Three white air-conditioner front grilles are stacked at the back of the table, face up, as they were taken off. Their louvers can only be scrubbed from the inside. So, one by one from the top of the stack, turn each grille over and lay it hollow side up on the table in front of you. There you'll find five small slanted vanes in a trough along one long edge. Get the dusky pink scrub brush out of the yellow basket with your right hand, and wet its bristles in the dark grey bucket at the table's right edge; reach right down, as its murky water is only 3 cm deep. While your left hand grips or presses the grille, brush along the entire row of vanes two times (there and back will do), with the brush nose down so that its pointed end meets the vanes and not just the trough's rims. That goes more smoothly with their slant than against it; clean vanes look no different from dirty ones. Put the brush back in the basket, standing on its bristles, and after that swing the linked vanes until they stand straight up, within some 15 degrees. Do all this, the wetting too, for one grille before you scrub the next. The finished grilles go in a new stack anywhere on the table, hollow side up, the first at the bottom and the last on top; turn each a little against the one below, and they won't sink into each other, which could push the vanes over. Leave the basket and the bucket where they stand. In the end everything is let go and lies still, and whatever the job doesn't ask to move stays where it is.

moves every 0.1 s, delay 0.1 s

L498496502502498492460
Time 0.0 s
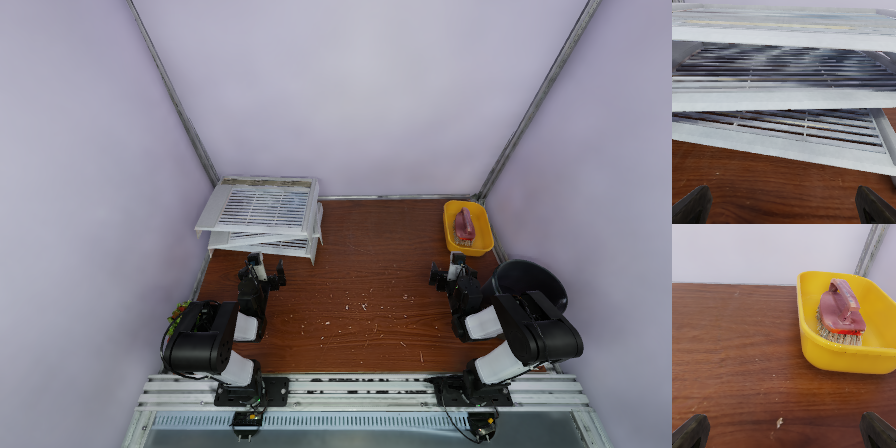C551 R592701369514527595599491488094 L436697371498522597600496503094

L495493504504497484460
L493490506506496478468
L492487508508495474487
L494485510509496472493
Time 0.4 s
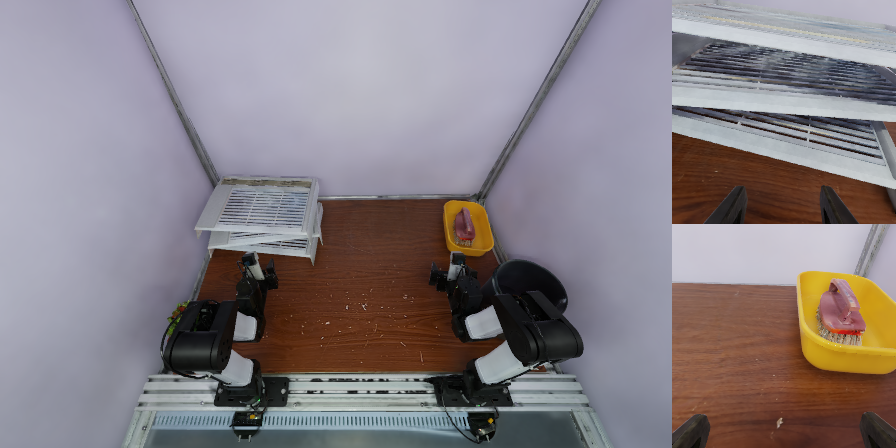C551 R592701369514527595599491488094 L434696372496521598598484507046

L495482511510496471500
L494479512511495471500
L494479512511495471500
L493481511510495470500
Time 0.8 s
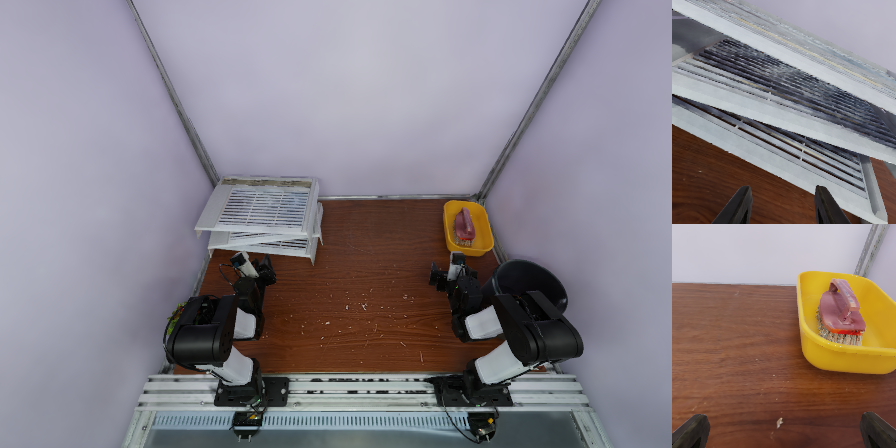C551 R592701369514527595599491488094 L433693374495515599590458511042

L492482510510495470500
L491482510510495470500
L491483510509495471500
L491482511509494471500
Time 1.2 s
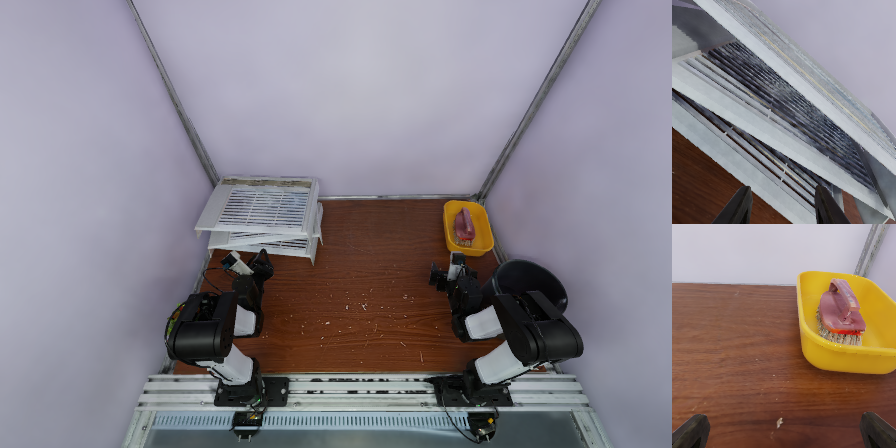C551 R592701369514527595599491488094 L431689376493508599572432511042

L491483510509494471500
L490483510509494471500
L489484509509494471500
L489484510509493470500
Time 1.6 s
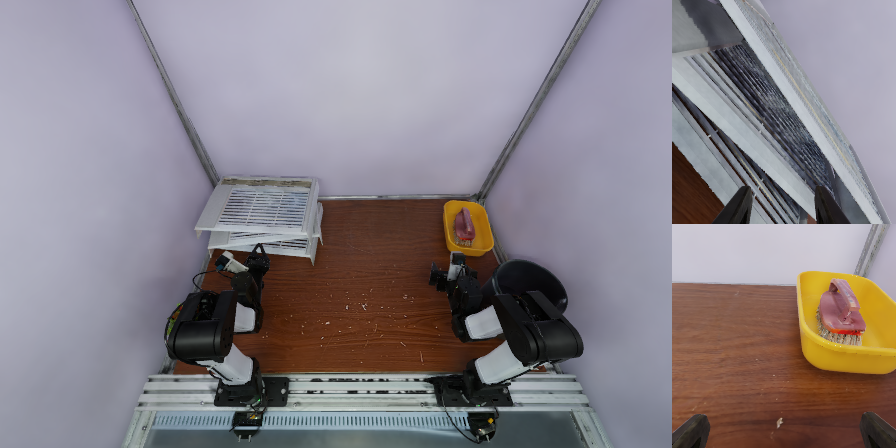C551 R592701369514527595599491488094 L429685379490504599551414508042

L488485510509493470500
L488485509509493470500
L489487509509493471500
L489488509508493471500
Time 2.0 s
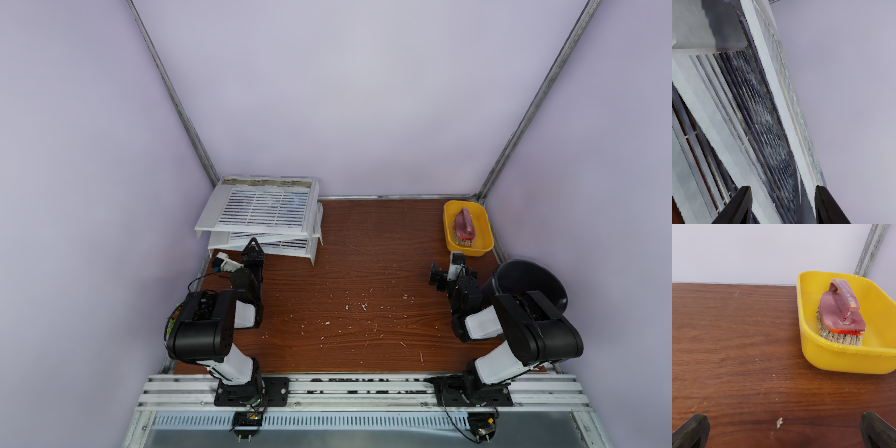C551 R592701369514527595599491488094 L426681381484499599525403503042

L489488509508493471500
L491492507505495478500
L494496505503497486500
L497498503501498493500
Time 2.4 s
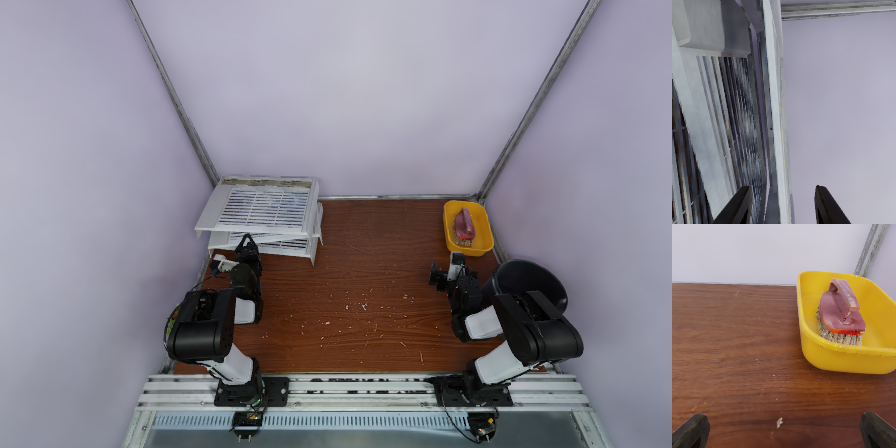C551 R592701369514527595599491488094 L424679383478498598504400498042

L498497502501499496500
L499496503
L499495503
L499495502
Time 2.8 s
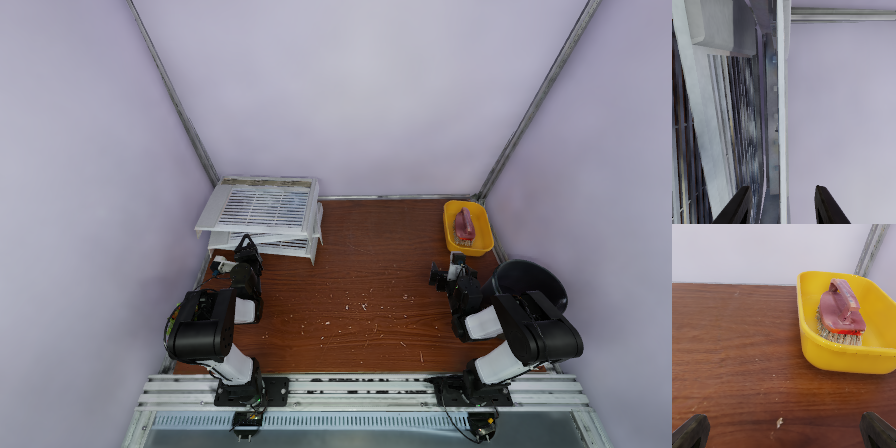C551 R592701369514527595599491488094 L423679383477499597500400498042

L500496501
L500498500
hold
hold
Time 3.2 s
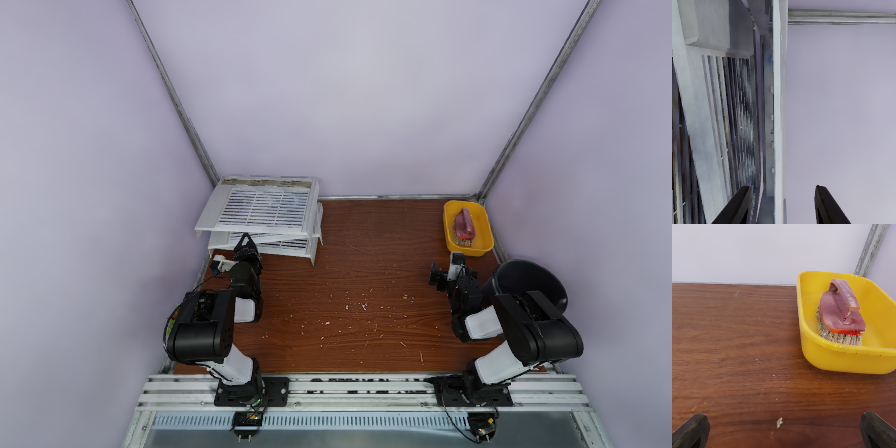C551 R592701369514527595599491488094 L423678383477498597499400498042

L501499513
L502499523
L503502529
L503510520
L502514515496500500500
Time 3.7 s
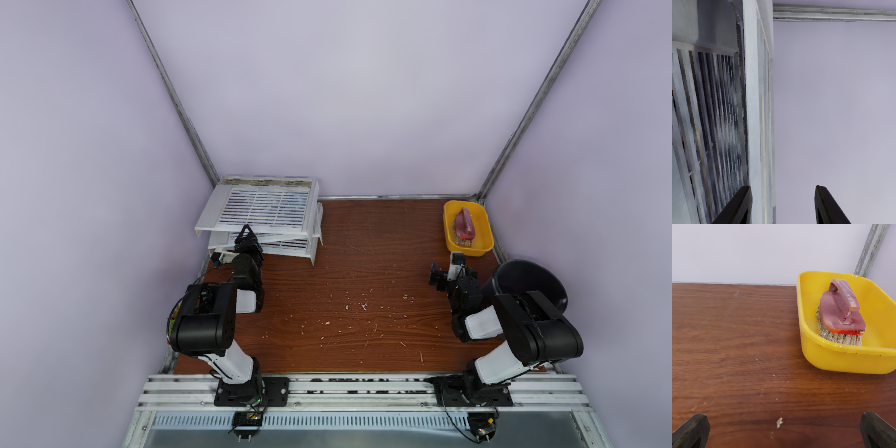C551 R592701369514527595599491488094 L423675390477495597499400494042

L503513514496500500500
L502511515
L502512514497500500500
L501513511497500500500
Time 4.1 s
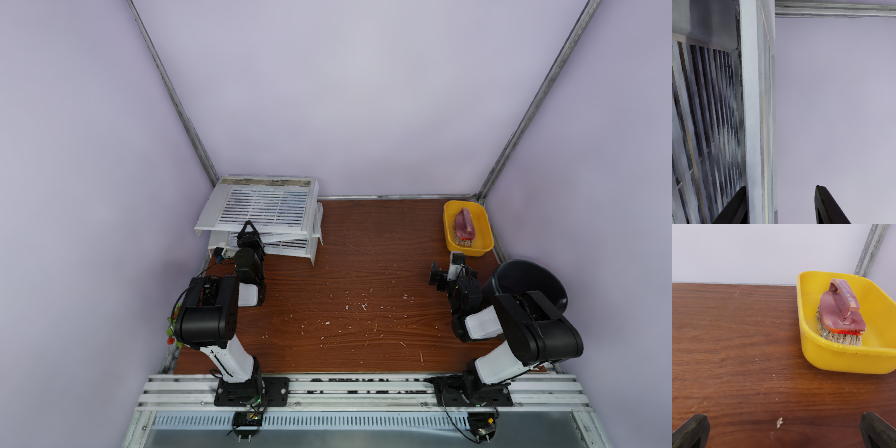C551 R592701369514527595599491488094 L424675395477495597499400495042

L502513510497500500500
L502512510497501500500
L502511511
L502511509497501500500
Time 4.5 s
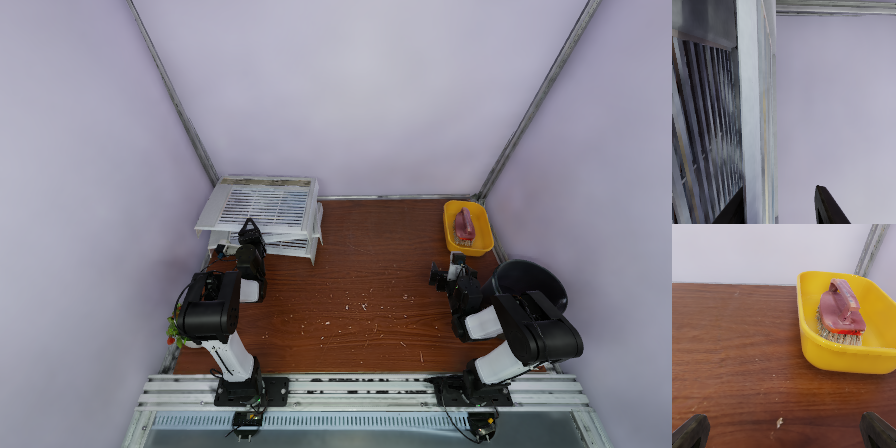C551 R592701369514527595599491488094 L424675397477495597499400495042

L502513506497501500500
L502513503497501500500
L502513502497501500500
L502512502497501500500
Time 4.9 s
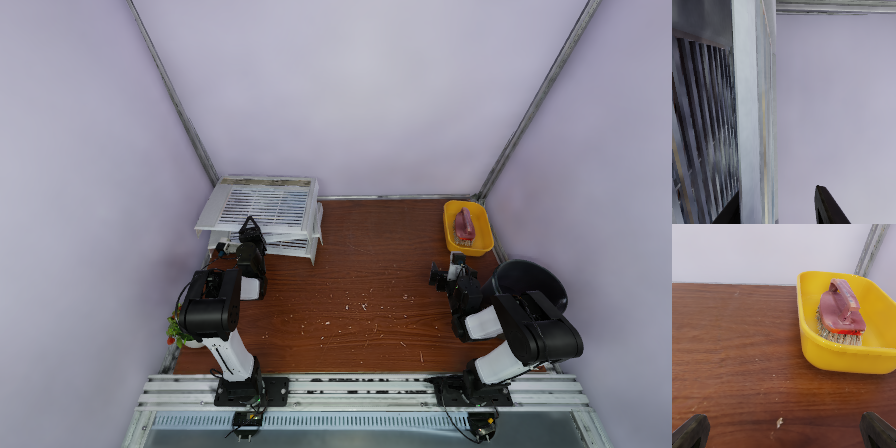C551 R592701369514527595599491488094 L424676399477495597499400495042

L502511502
L502509501
L502505501
L501502500
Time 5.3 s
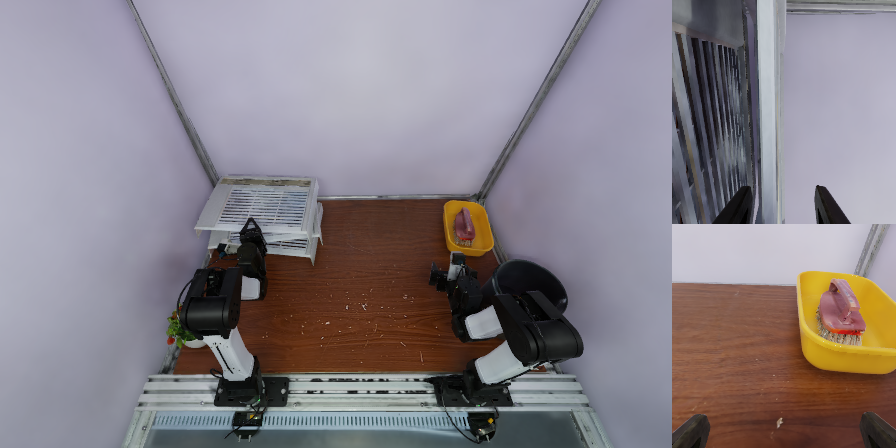C551 R592701369514527595599491488094 L424678399477497597499400497042

L500502500
hold
L500501500500500500460
L500501500500500500460
L500500500500500500481
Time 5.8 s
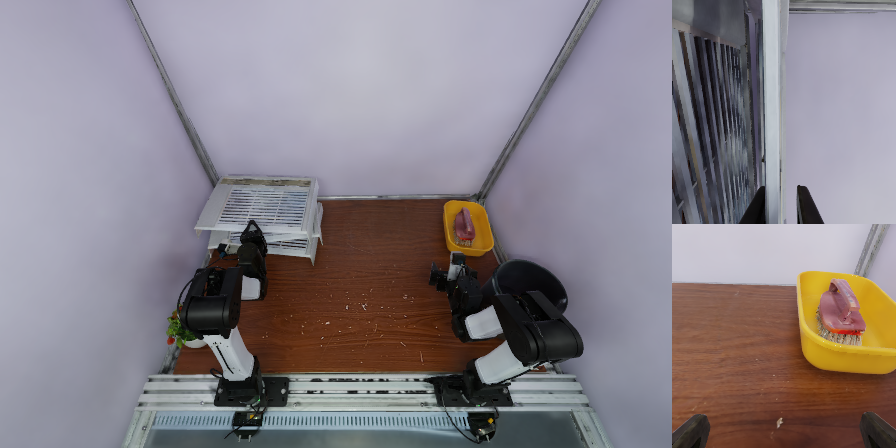C551 R592701369514527595599491488094 L424678399477498597499400497011

L500501500499500501490
L500501500499500501490
L500501500499500501490
L500494499503500501490
L500487499506500500490
L500480499509500500490
L500473499512500500490
L500463498513500500490
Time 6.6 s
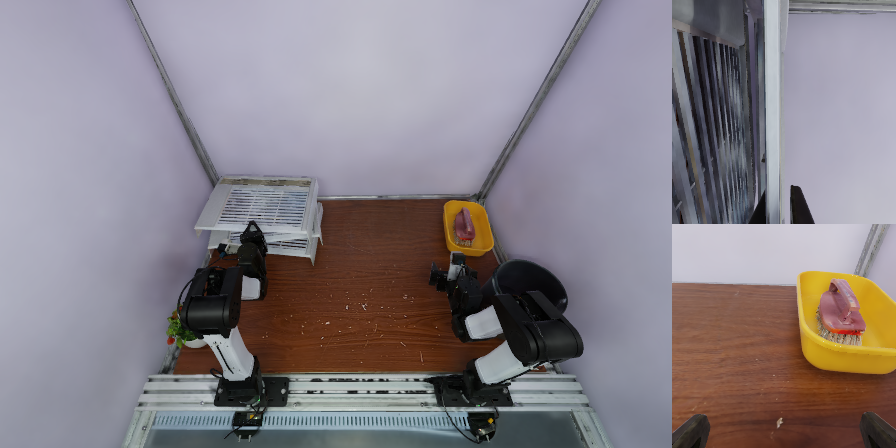C551 R592701369514527595599491488094 L424678399477497597499400497011

L500453497514500500490
L500443495512500500490
L500434493511500500490
L500436493512500500490
